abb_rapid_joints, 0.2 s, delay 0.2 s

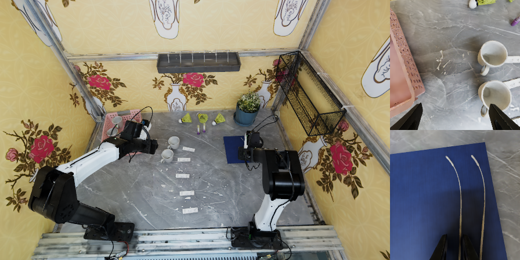R joints -1 104 49 -2 -1 2, 404 -310 18, 56 -1 -83, -4 -100 -2, 19. L joints -18 85 56 -24 -2 -6, 367 188 135, 59 -16 -80, -21 -98 3, 83. Camera -141 -87 878, 63 5 -77, 5 -100 -3
T_ROB_R: MoveAbsJ [-0.7,103.8,48.8,-1.9,-0.6,2.2], vmax, fine, tool0;
T_ROB_R: g_MoveTo 19.4;
T_ROB_L: MoveAbsJ [-18.2,84.6,55.8,-24.2,-2.3,-5.6], vmax, fine, tool0;
T_ROB_L: g_MoveTo 82.8;

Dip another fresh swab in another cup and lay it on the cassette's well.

T_ROB_R: MoveAbsJ [-0.8,104.3,48.1,-1.2,1.3,3.3], vmax, fine, tool0;
T_ROB_R: g_MoveTo 19.7;
T_ROB_L: MoveAbsJ [-25.9,85.2,44.3,-7.8,5.4,6.8], vmax, fine, tool0;
T_ROB_L: g_MoveTo 83.3;
